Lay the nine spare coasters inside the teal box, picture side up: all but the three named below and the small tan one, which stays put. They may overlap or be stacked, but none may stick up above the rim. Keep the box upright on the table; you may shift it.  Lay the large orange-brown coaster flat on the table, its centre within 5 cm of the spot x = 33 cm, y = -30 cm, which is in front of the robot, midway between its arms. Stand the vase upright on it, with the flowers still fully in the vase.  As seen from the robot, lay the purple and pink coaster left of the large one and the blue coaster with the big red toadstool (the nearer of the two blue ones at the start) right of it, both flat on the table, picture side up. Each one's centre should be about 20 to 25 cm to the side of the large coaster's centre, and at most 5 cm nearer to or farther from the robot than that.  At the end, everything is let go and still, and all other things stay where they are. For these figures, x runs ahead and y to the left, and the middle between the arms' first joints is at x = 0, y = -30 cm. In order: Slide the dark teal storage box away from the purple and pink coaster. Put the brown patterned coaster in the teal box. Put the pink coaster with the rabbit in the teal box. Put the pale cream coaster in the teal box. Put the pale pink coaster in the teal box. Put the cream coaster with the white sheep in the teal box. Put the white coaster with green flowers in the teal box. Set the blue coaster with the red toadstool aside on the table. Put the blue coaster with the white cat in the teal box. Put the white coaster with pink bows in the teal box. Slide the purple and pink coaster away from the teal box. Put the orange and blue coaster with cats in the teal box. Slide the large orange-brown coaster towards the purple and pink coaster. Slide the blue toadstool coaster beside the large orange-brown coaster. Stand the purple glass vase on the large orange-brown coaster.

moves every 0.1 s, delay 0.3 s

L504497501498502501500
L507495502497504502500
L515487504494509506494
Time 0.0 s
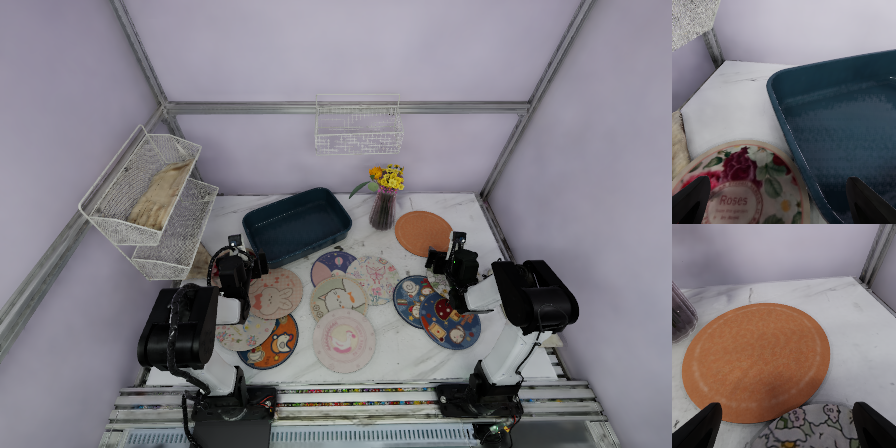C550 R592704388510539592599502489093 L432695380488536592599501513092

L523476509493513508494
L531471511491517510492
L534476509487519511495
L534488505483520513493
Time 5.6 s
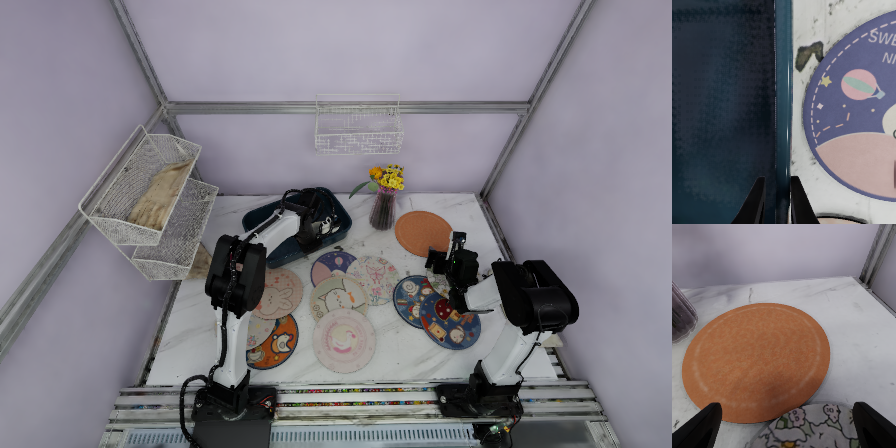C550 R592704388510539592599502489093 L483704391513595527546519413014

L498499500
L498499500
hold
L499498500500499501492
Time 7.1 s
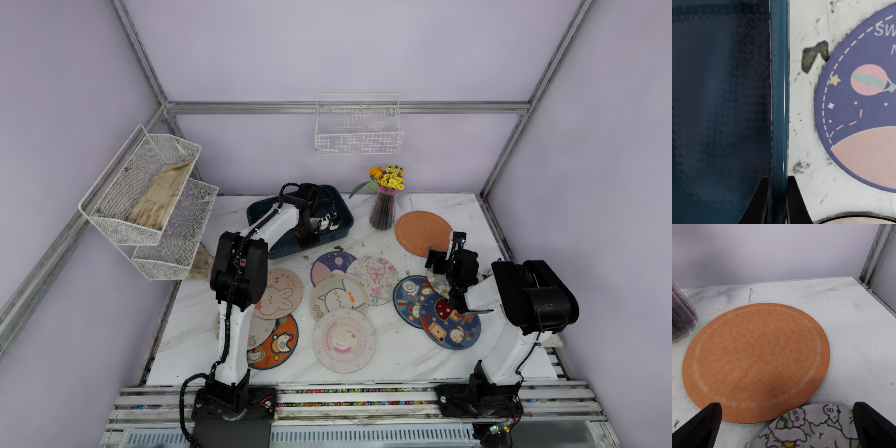C550 R592704388510539592599502489093 L483703397515596524533518407009

L508494504502515498492
L508496502502512498492
L507498502502510498492
L506500503502507498492
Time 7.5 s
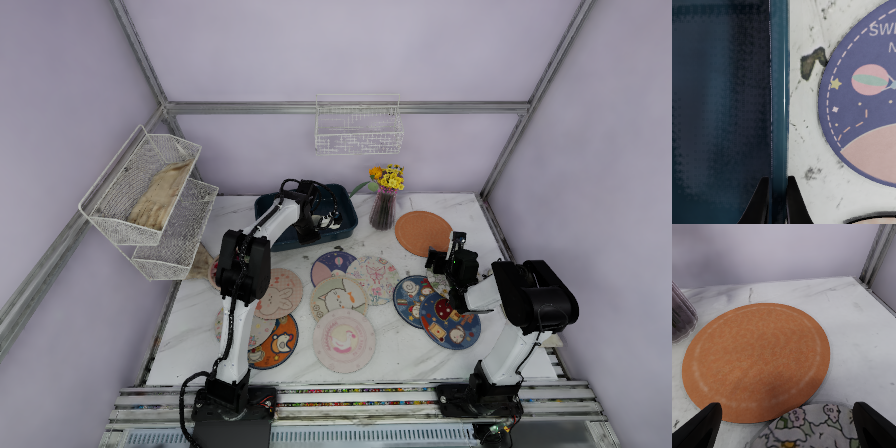C550 R592704388510539592599502489093 L484703398518596521522517404009

L506503504502505498492
L505502504502504498492
L505501503502503498492
L504500503501503498492
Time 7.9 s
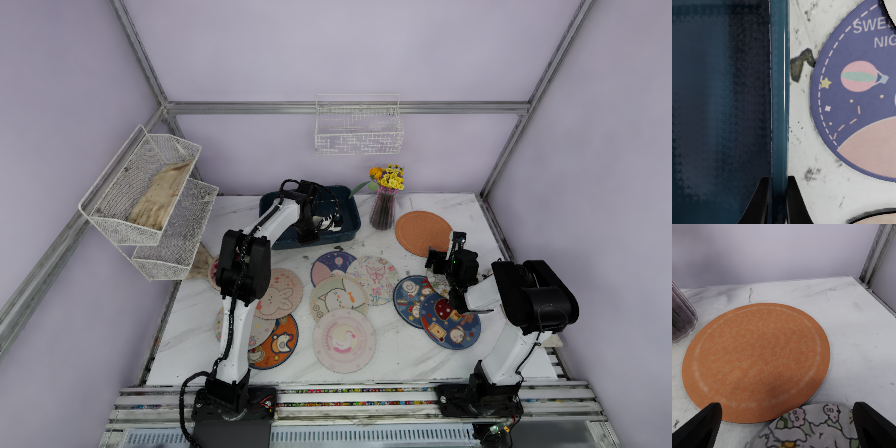C550 R592704388510539592599502489093 L485703398519596521516518403009

L504499502501502498492
L503499502
L503499502
L503499502
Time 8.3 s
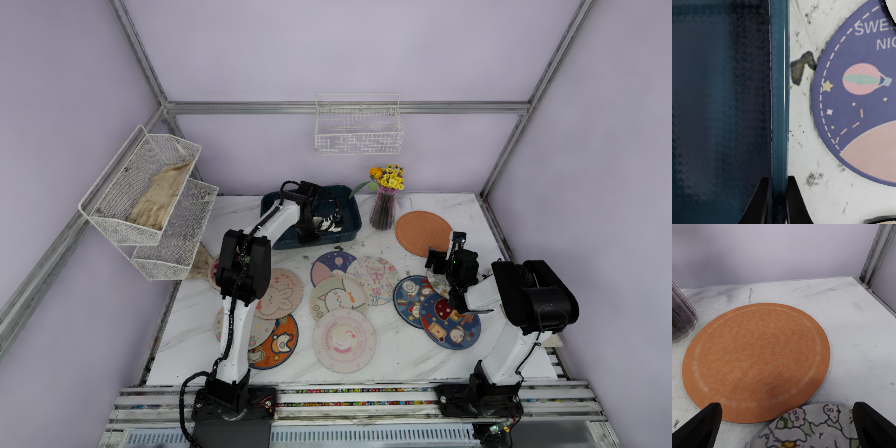C550 R592704388510539592599502489093 L485704399520596521516518403009

L503499502
L502499502
L502499503
L501499503
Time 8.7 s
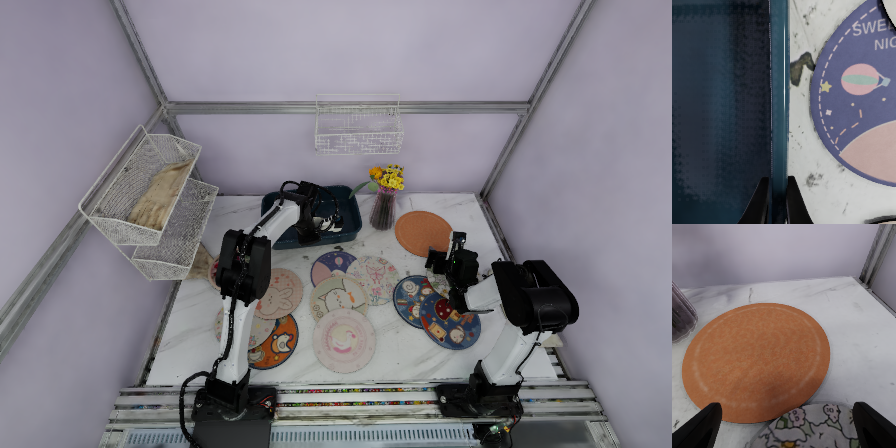C550 R592704388510539592599502489093 L486704398521595521514518403009

L501499503
L501498503
L501498503
L501499503501500500509
L501498503
L501498502
L501498502
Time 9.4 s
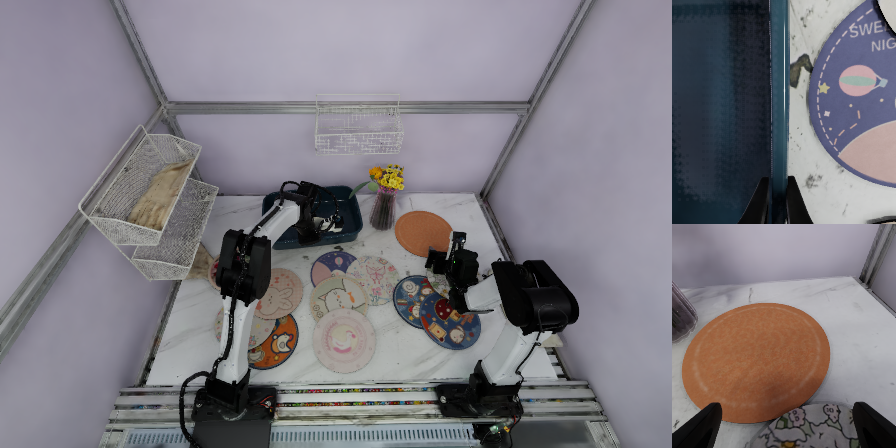C550 R592704388510539592599502489093 L486704398521595521514518403009

L500498501
L500498501500500500514
L500499500500500500514
L499501499499500500508
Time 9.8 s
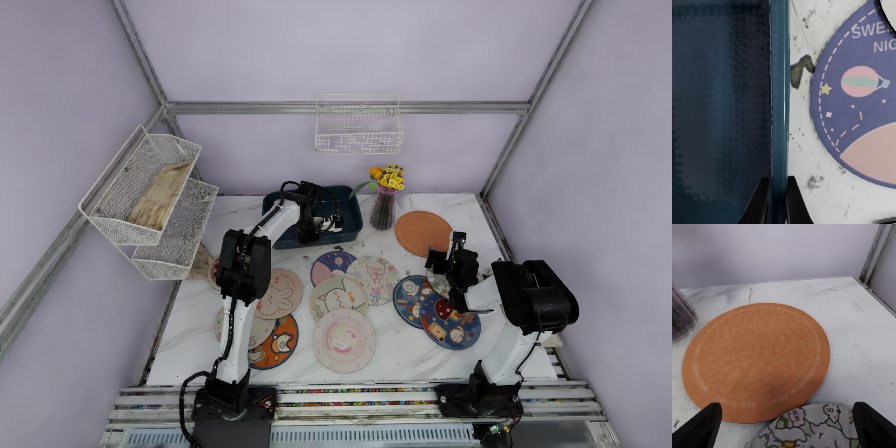C550 R592704388510539592599502489093 L486704399522595522514519403009

L498505494
L498505493497500501500
L498505494497500501500
L498503494497500501515
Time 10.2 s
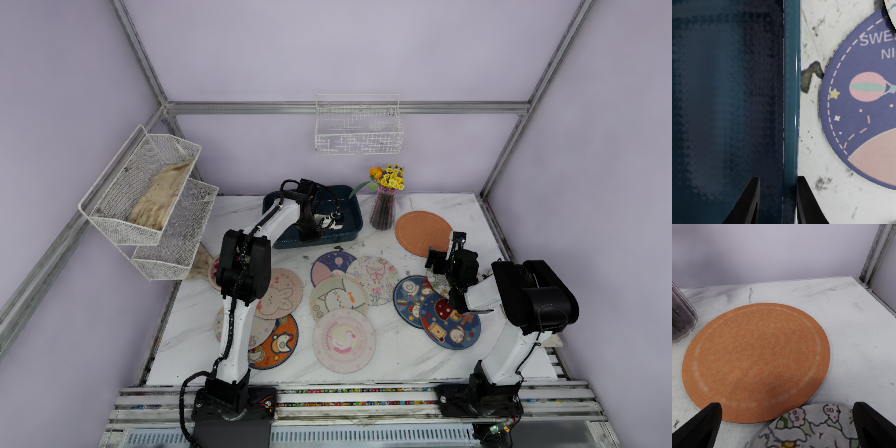C550 R592704388510539592599502489093 L487703401522594524514521403022

L498500494497500501515
R499500500 L498485494497500501511
L498469496
L498468498
R485499497498497501500 L489470497498495501500
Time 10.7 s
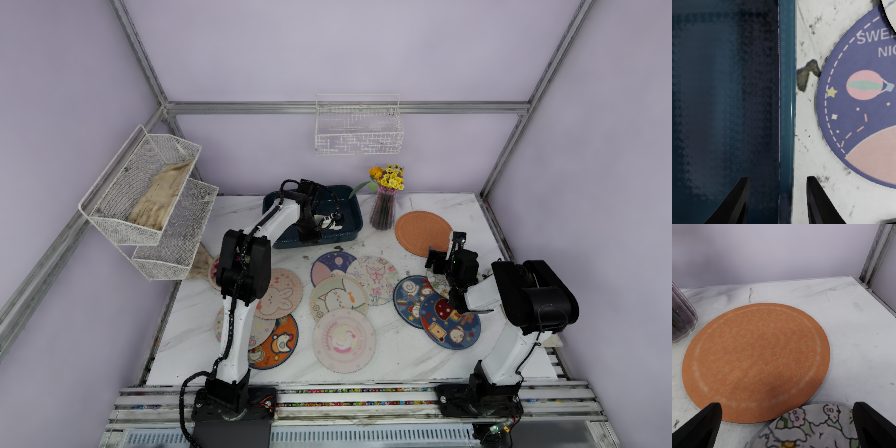C550 R592704388510539592599502489093 L486702399522595522514520403038

R470499495495494501500 L479476493495490503500
R458497493494491501492 L471481494495486504494
R455492493494491502492 L466483497497483504494
R458490494494493502495 L464491496496482505500
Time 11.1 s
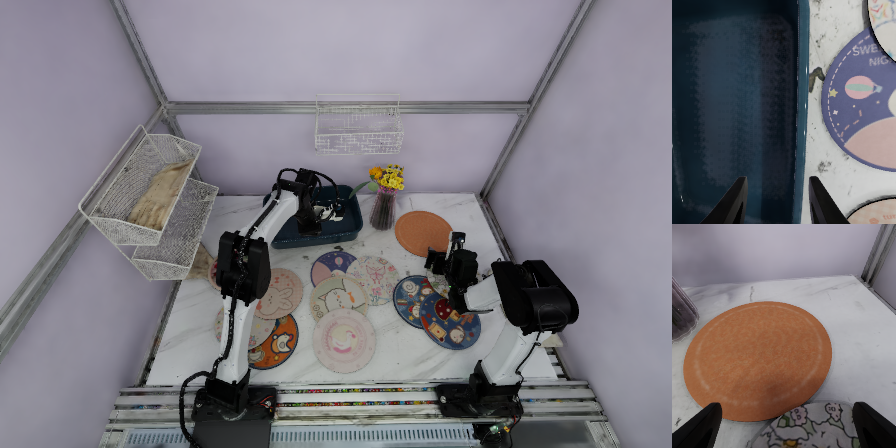C550 R589705387507542591600501492093 L486692401522595524515521403039

R459490496494494502494 L465490496497482505500
R458491496494494502494 L466487498498482505500
R459491496493494502500 L467484500500481504500
R459491495493494503494 L466484501501481504493
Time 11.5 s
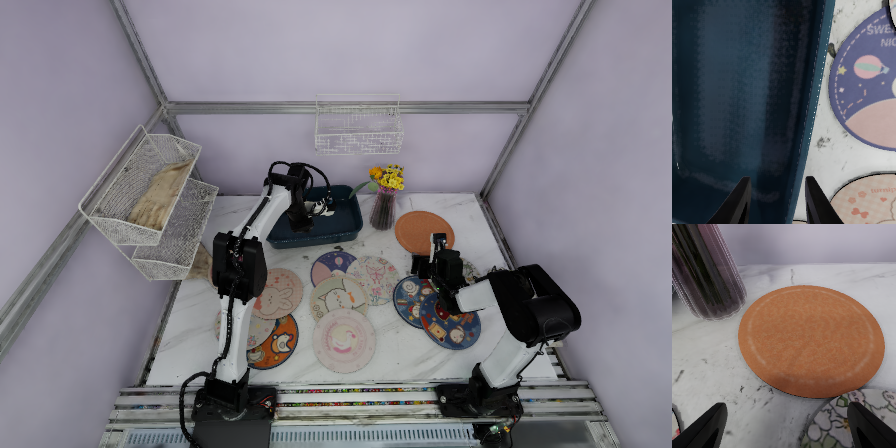C550 R575705384496548588600502503084 L478690401516596523526518405034

R459489496493494503495 L466486500500481504493
R458489495493494503500 L465485500500481505500
R457489495493493502495 L466485500501481505495
R457490494493493502495 L466488501501481505495
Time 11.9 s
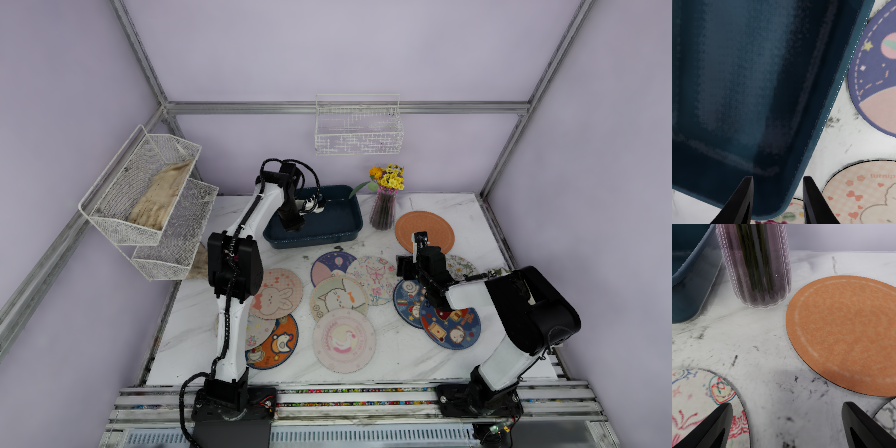C550 R558705382485555582599504515075 L468689402508597522542517411028

R457491494493493502500 L466493499500481505500
R457493494492493503494 L465493499500481505500
R456496493492493502494 L466494500500481505500
R455500492490492502500 L466496501500481505500
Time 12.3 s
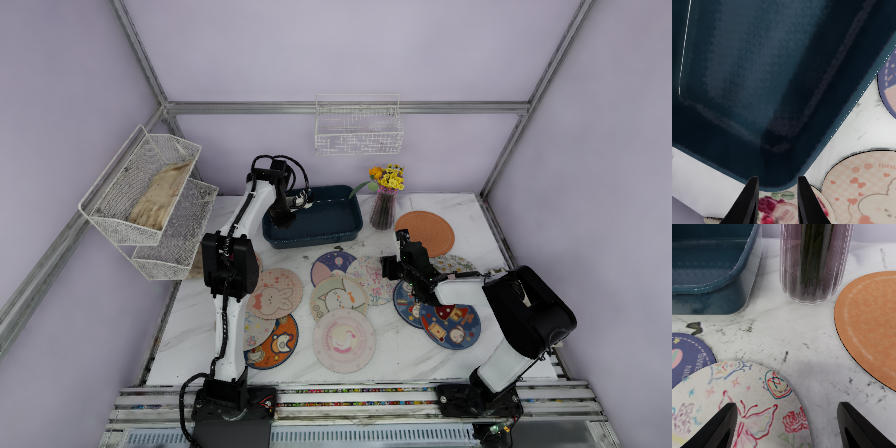C550 R545703380478560577597507523071 L460688402501597523553519418023

R455502491490492502494 L466499501499481505492
R455501491490491502494 L466505500498481505492
R454499491490491502500 L466509499497481505500
R453499490490491502495 L466511498497481505500
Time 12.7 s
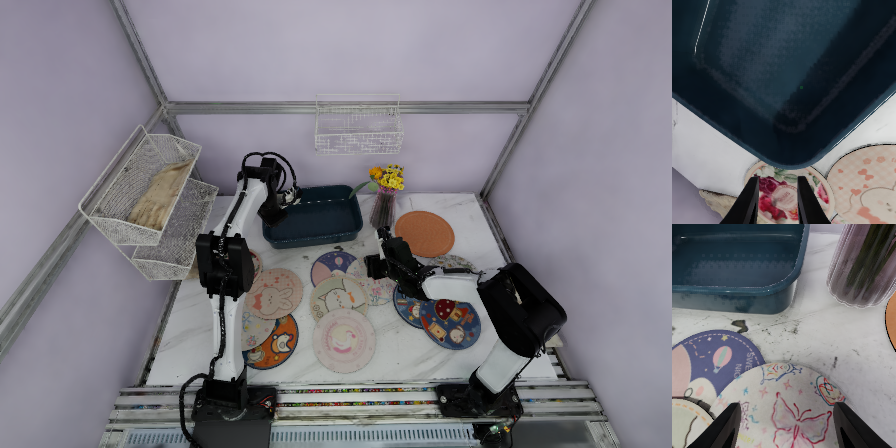C550 R531701378470564571594510531064 L452686403495597523565521427022

R453499490490491502495 L466510499497481505500
R454500489490491501500 L466509500498481506500
R454500489489491501494 L465510500498481506493
R454500489489491501494 L465512499498482506493
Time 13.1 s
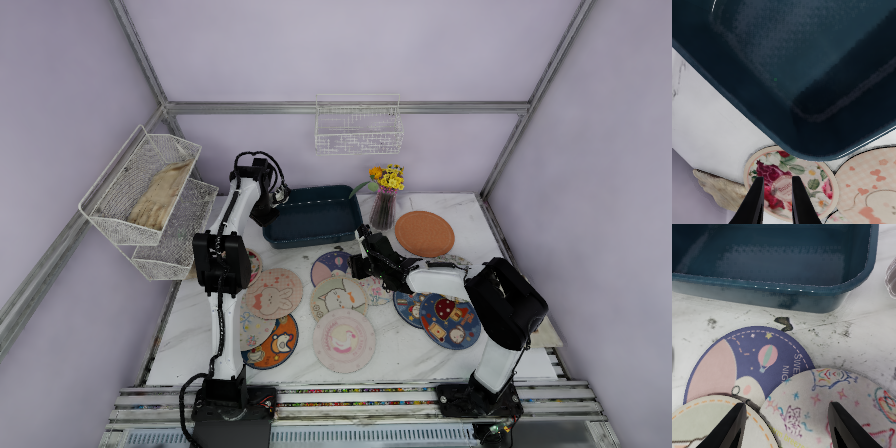C550 R516700376462569562591515539057 L443689404489597520576522438016

R454500488489490501500 L465512498498482506500
R454501487489490501495 L465513498498481506500
R454501486489490501495 L466513499498481506500
R454501486489490501500 L466514499498481506500
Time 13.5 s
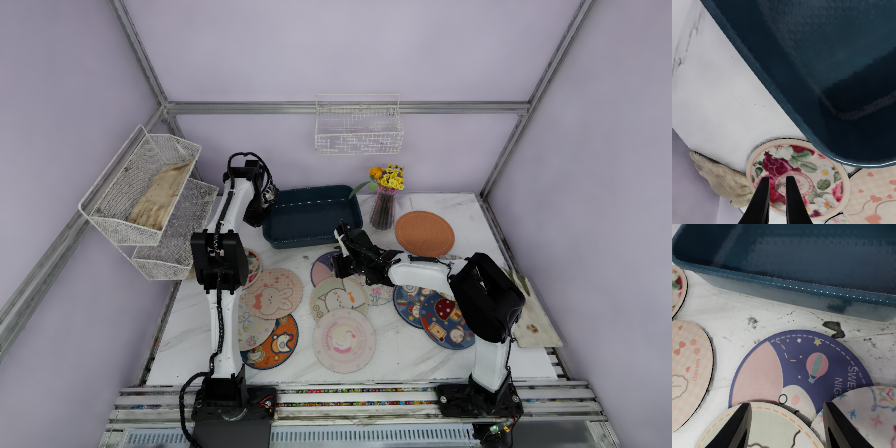C550 R501699374455573552586519547050 L434692405482597516584524450008

R454501485489490501494 L466516498497481506500
R457501486490490501494 L466517496497482506500
R462502486490491500500 L469516496497483506500
R472503488491493500500 L475512494497486505500
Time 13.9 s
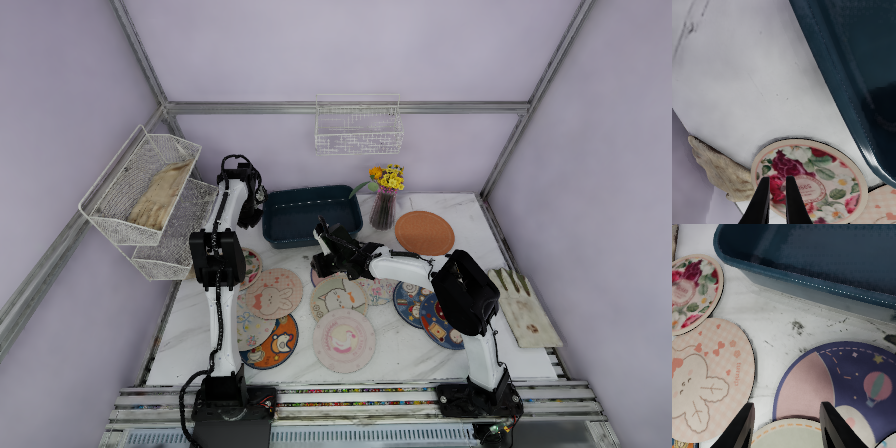C550 R484699372448576540580526554043 L424697406476596512590526466008

R481503489493495499500 L479512495498489505492
R487503491494496499500 L483513495498492504492
R488502493495497499500 L484514495498493504500
R488501494496497500500 L484517495498494504500
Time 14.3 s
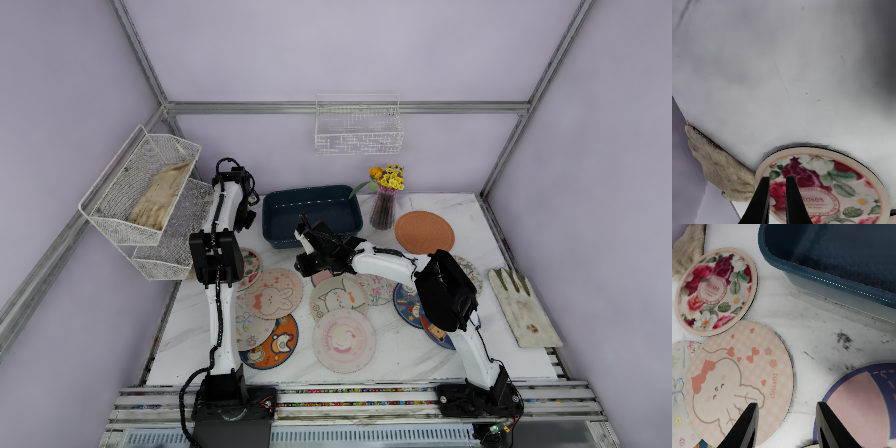C550 R474699370445577531575530559040 L418702407473596507593528477000

R489502494496498500500 L485519495497494504500
R492502494497498500500 L487516495498495503500
R493501495497498500500 L489513496498496503500
R495501496 L490513495498496503500
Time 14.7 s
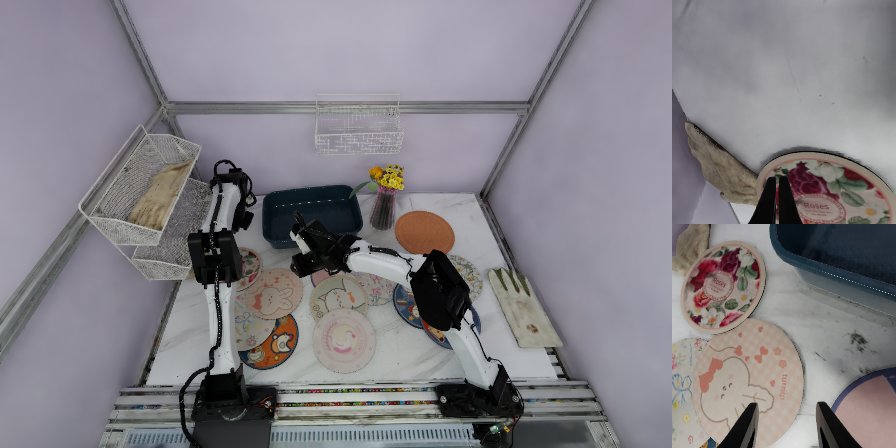C550 R472699369445578528574531559040 L415704406472596506594529480000

R495500497 L490512496499496503500
R495500497 L490514495498497503500
R495500498 L490510495498497503500
R496500498 L491505496499497503500
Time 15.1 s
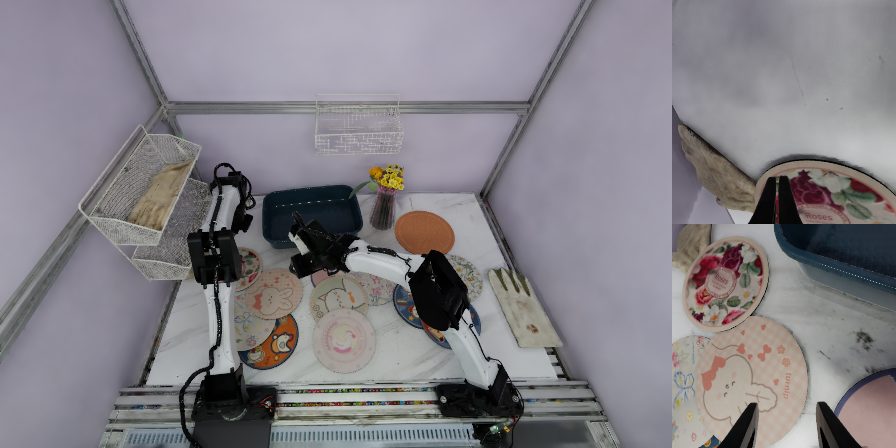C550 R471699368445579527574532559040 L414707407472596506594529481000

R497501498 L491504496499497503500
R499501498 L492504495498497503500
L492503495498497503500
L492503494498497503500
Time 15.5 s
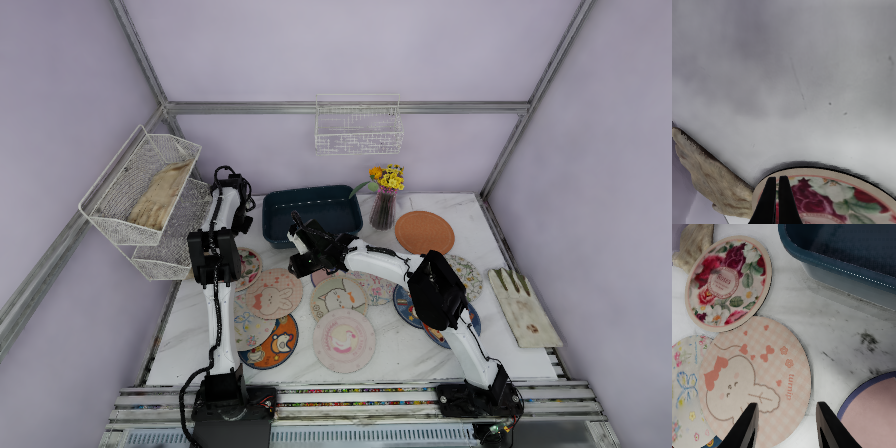C550 R470699368444579525573533560040 L414709407472596506594529481000

L493503494498498503500
L495504495498498502500
L498502498
hold
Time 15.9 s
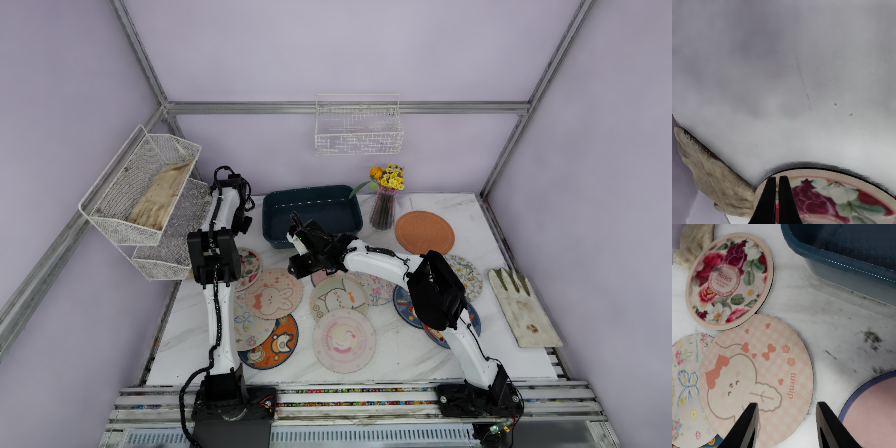C550 R470699367444579525573533560040 L412709406470595504594530482000

hold
hold
hold
L501504501
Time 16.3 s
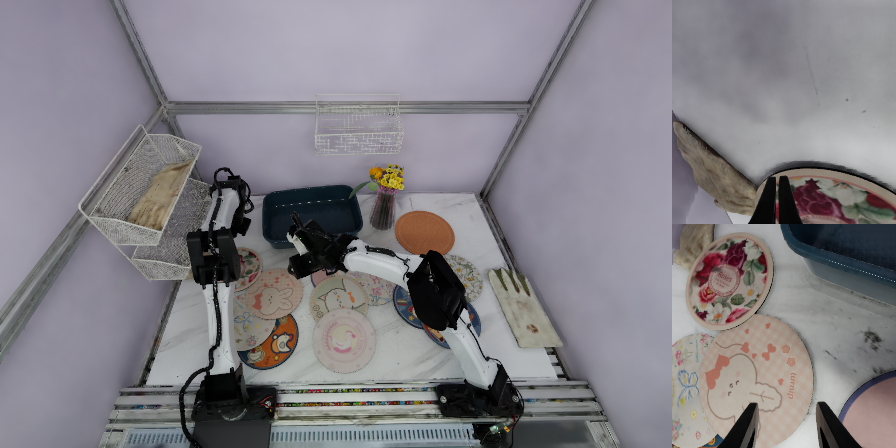C550 R470699367444579525573533560040 L411710405469595503593531483000

L501508501
L502512501
L502516501
L502515501
L502513502
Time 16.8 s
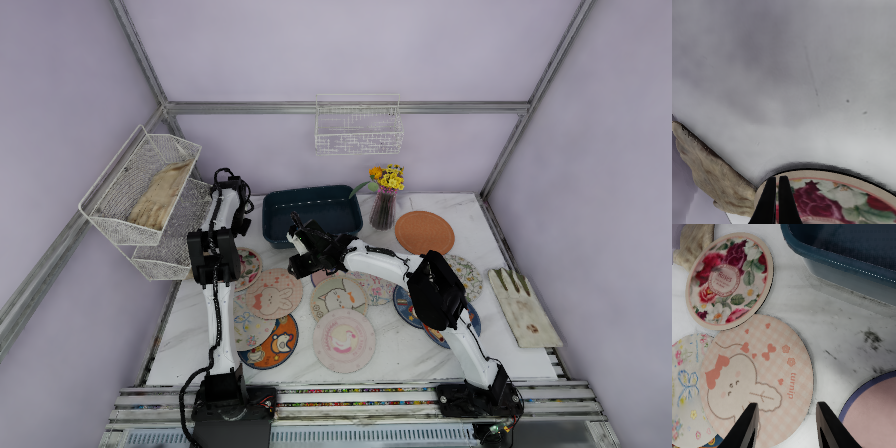C550 R470699367444579525573533560040 L411711405469595503593532484000

L502511502
L502509501
L502509501
L502508502
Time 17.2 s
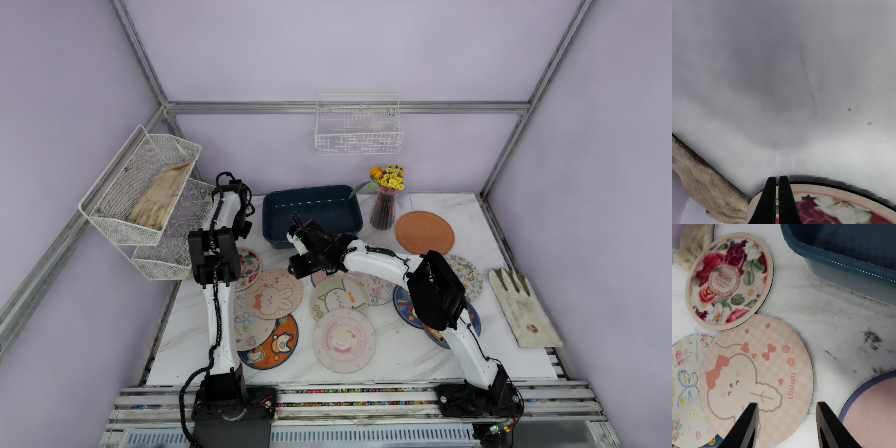C550 R470699367444579525573533560040 L412714405469595503594531483000

L502507501
L502507500
L502506500
L502506500
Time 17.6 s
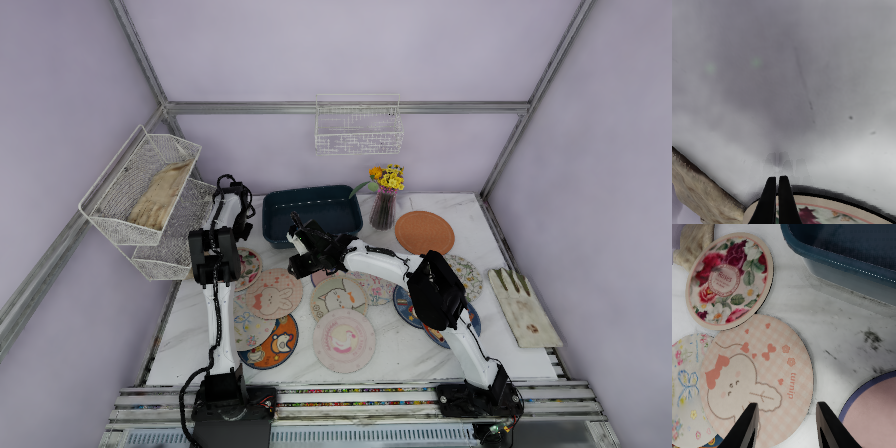C550 R470699367444579525573533560040 L412717405469595503594531484000

L502503500
L502501501
L502501501
L502501500
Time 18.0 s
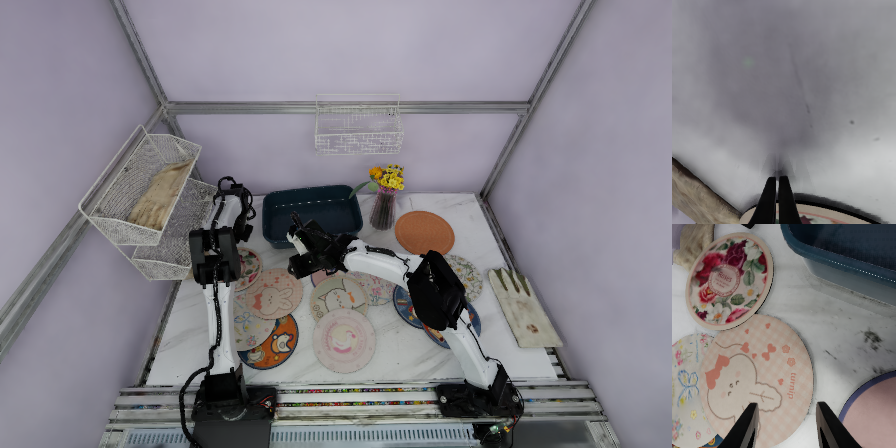C550 R470699367444579525573533560040 L412718405469595503594531483000

hold
hold
hold
L501502500
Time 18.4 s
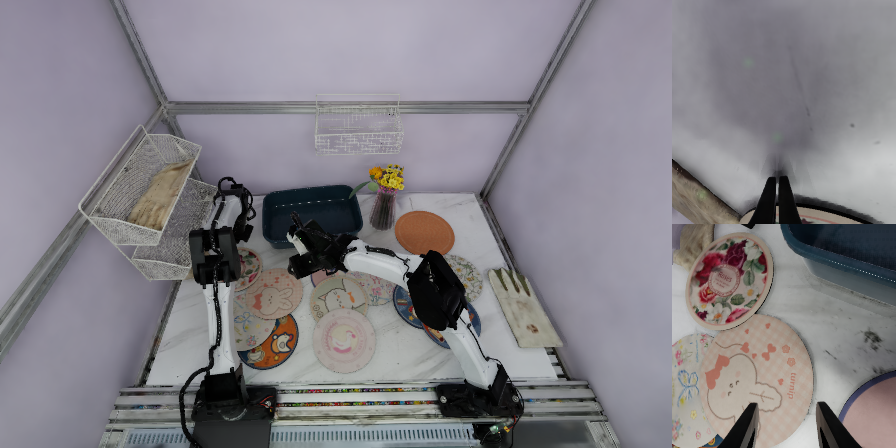C550 R470699367444579525573533560040 L412718405469595503593532483000

L501503500
L502504500
L502506500
L502506500
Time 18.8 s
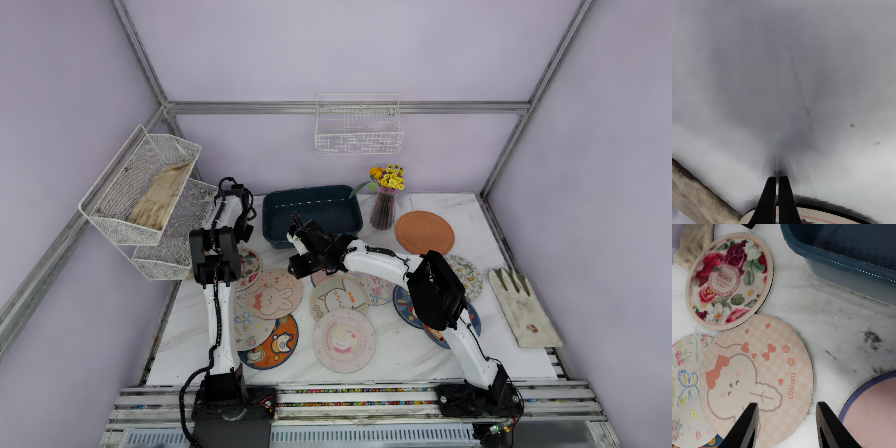C550 R470699367444579525573533560040 L412718405468595503593532483000

L501506500
L502506500
L502506500
L502506500
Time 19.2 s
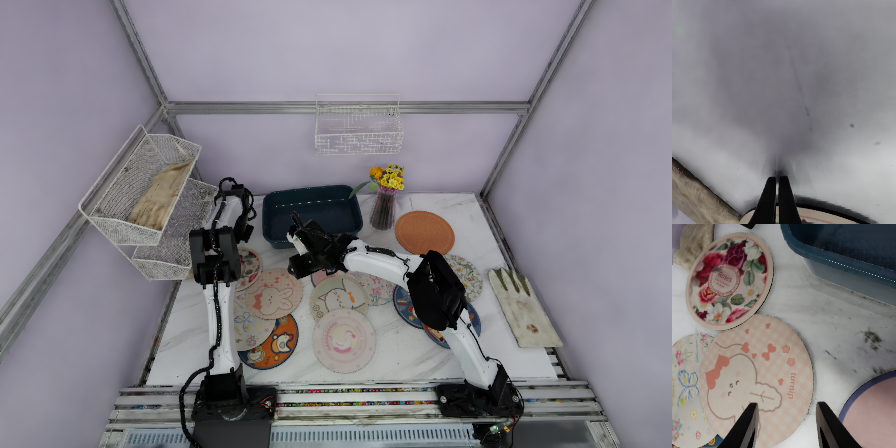C550 R470699368444579525573533560040 L412718405467594504593533483000

L502506500
L502506500
L502506500
L502506500
L502506500
L502506500
L502506500
L502506500
L502505499
L502505498
L503505492
L505505486
L506505481
L507505478497500498500
L508505477496500498500
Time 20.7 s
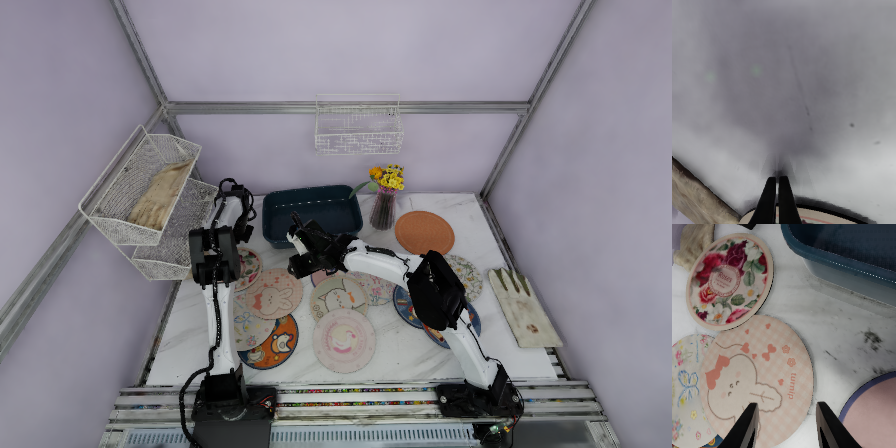C550 R470699368444579525573533560040 L412718405467594507593534484000

L508505476495500497500
L507505474495500497500
L508505473494500497500
L509505472494501497500
